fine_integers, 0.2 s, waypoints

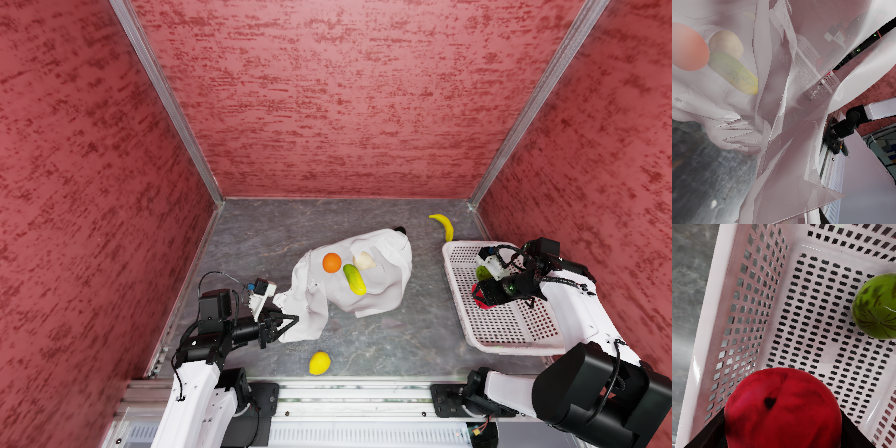R 248 -381 127, 28 11 -95, 29 -96 -3, 59. L 160 165 161, 33 -90 -28, -62 -43 65, 15. Camera -51 57 799, 63 0 -77, 0 -100 1
24830,-38149,12698,-30041,-4339,-4494,5856,15954,16465,16051,18841,-4551,7968,1490

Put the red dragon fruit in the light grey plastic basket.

28751,-39921,9541,-29799,-1929,-6543,5476,15952,16465,16051,18841,-4552,7968,0
